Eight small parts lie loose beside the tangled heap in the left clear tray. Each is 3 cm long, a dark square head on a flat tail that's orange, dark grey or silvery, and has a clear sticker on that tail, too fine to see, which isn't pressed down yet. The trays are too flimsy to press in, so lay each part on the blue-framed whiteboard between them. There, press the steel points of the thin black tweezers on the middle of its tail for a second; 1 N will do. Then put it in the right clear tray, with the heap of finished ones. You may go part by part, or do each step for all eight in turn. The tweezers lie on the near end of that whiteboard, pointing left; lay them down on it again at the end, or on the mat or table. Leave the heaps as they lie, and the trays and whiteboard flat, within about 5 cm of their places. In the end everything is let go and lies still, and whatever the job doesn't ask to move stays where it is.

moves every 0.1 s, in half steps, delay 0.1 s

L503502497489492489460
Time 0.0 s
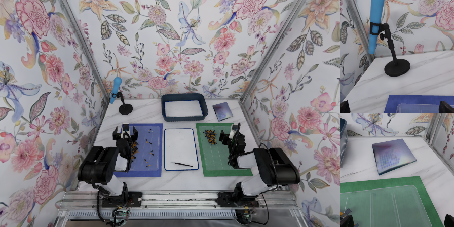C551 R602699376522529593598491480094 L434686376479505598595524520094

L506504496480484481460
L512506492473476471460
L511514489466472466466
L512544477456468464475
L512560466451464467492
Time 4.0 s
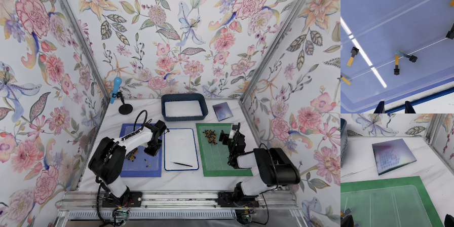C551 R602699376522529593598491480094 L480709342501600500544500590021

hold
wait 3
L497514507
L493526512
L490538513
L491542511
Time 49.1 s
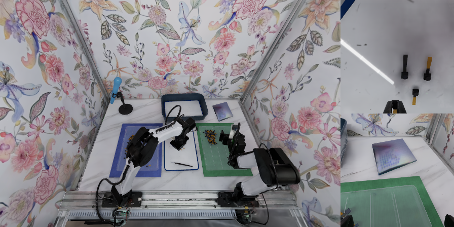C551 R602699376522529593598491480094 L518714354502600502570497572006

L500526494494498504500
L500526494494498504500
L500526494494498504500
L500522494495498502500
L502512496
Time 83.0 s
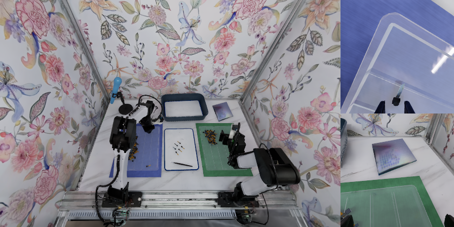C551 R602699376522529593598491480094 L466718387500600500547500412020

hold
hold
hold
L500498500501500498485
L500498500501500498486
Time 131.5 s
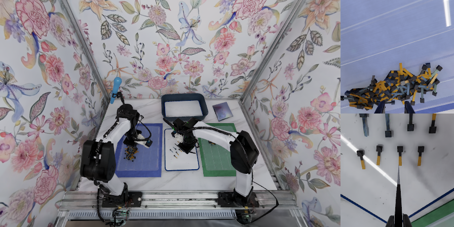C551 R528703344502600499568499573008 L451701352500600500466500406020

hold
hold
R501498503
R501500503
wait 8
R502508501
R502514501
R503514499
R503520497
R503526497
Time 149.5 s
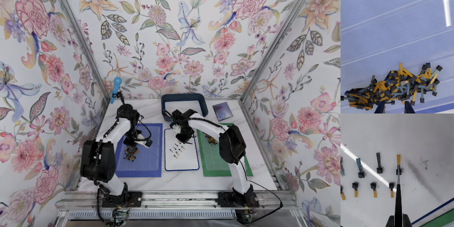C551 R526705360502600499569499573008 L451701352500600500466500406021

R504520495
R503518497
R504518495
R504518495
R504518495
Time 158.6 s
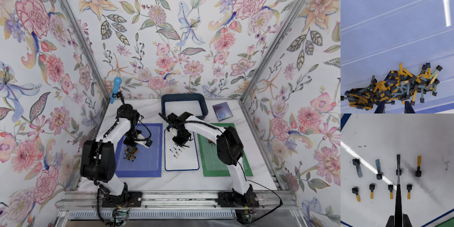C551 R521704356502600499569499572008 L451701352500600500466500406021

R494464489
R490470478
R488476476
R486480477
R488482482
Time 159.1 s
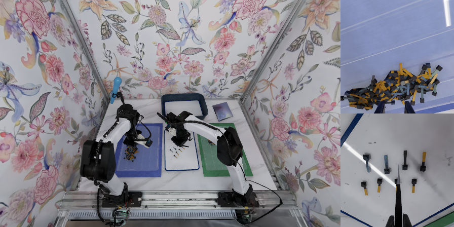C551 R519702353503600498569499573008 L451701352500600500466500406021

R492486484
R492488482
R494488482
R493484491505500504492
R494484498506500507492
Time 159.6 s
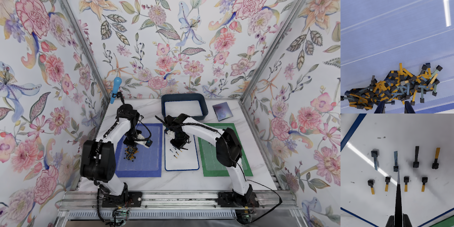C551 R518704350505600497569499573008 L451701352500600500466500406021

R496484498506500507492
R496484498506500507492
R496478500506500507492
R495474502506500507492
R496472500506500507492
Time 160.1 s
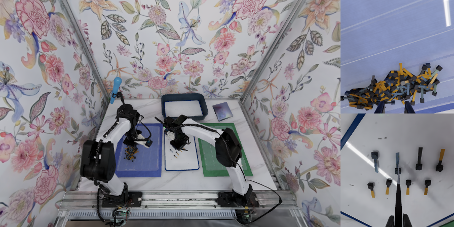C551 R518706349505600497569499573008 L451701352500600500466500406021

R496472500506500507492
R496472500506500507492
R496476498504500506492
R498486499
hold
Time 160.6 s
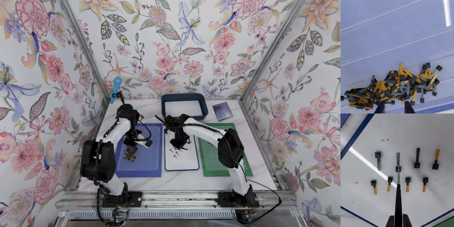C551 R517702350502600500569499573008 L451701352500600500466500406021

R501504498
R501506498
R501504498
R501504498
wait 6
R500510500
R500518500
R500516500
R499516502
R497514503
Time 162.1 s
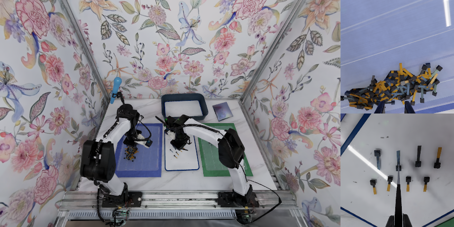C551 R518704349503600499569499573008 L451701352500600500466500406021

R497516503
R497514503
R497514503
R497512503
R497510503
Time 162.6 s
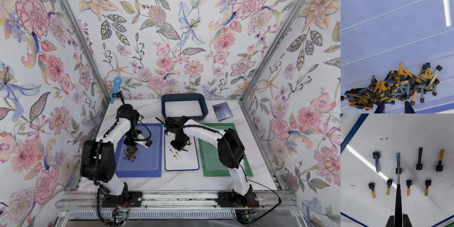C551 R518706349502600499569499573008 L451701352500600500466500406021

R497510503
R499510502
R499512502
R499512502
R499508502
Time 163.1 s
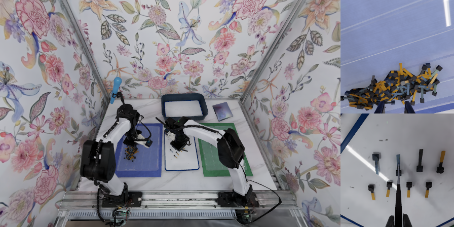C551 R518707349502600499569499573008 L451701352500600500466500406021

R499508502
R499508502
R499508502
R499506502
R500506500
R500506500
R500506500
R500506500
R500506500
R500506500
R500504500
R500504500
R500504500
R500504500
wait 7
R500492500
R500480500
R500468500
R500458500
R500452500
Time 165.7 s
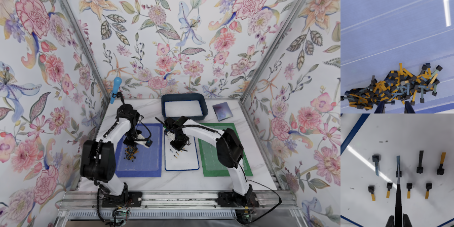C551 R517706350503600499569499573008 L451701352500600500466500406021

R500450500
R495456485
R491464475
R491468475
R488472476
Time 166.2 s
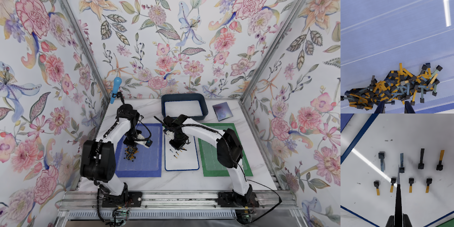C551 R516703348503600498568499573008 L451701352500600500466500406021

R492474482
R494478482505504504492
R495480481
R497480481
R496478490505502504492
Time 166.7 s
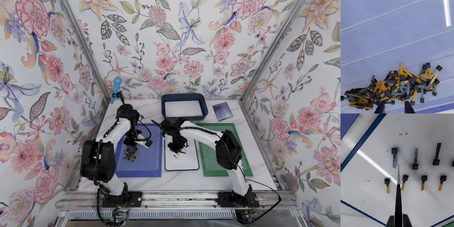C551 R515705344505600497569499573008 L451701352500600500466500406021

R497476497506502507492
R500476500506502507492
R500478500506500507492
R500476500506500507492
R499472502506500507492
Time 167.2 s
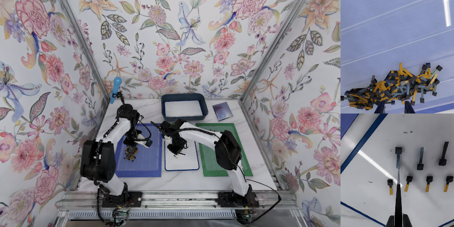C551 R514706343505600497569499573008 L451701352500600500466500406021

R499470502506500507492
R500470500506500507492
R500470500506500507492
R500470500504500506492
R500470500505500504492
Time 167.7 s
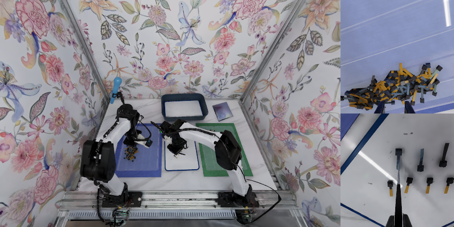C551 R514706343505600497569499573008 L451701352500600500466500406021

R500472500505500504492
R500478500
R500488500
hold
hold
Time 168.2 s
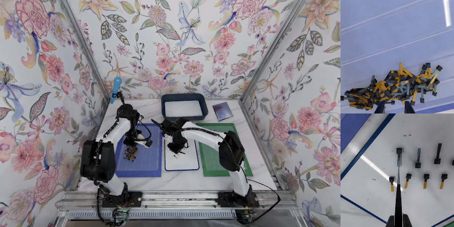C551 R514702344501600500569499572008 L451701352500600500466500406021

hold
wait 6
R502510501
R503516499
R503518497
R505522498
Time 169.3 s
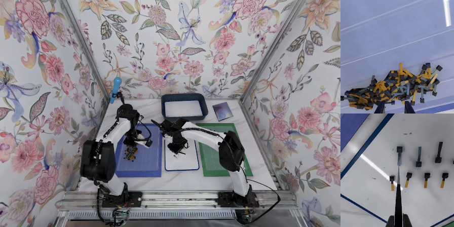C551 R514703343502600499569499572008 L451701352500600500466500406021

R503522499
R502522501
R500520500
R500518500
R500516500
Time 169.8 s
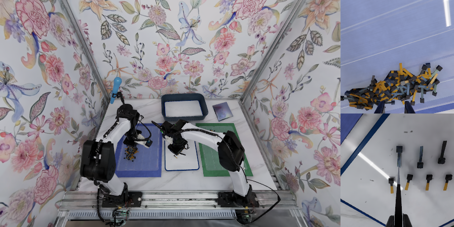C551 R514705343502600499569499572008 L451701352500600500466500406021

R503516499
R503516499
R503516499
R503516499
R503514499
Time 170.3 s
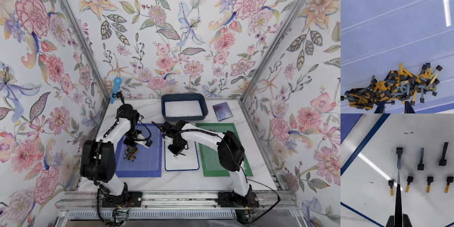C551 R514706343502600500569499572008 L451701352500600500466500406021

R503514499
R503514499
R503512499
R503510499
R503508499
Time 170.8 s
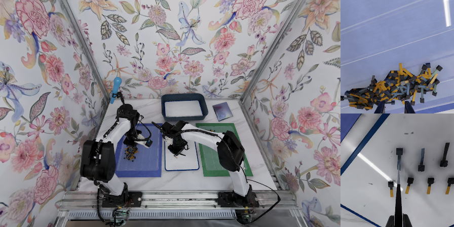C551 R514707343502600500569499572008 L451701352500600500466500406021

R503508499
R503508499
R503506499
R503506499
R503506499
R503506499
R502506501
R503506499
R503506499
R503494499
R503482499
R503470499
R500458500
R499452502
R497452503
R499448502
